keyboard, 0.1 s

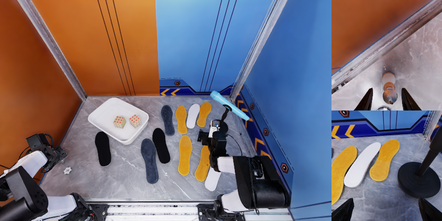R 249 708 442, 8 41 91, 100 1 -9, 92. L -578 730 296, -40 87 30, 60 1 80, 44. Camera 788, 0 76 65, 100 1 0

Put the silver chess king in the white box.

L> f1 w1 x1
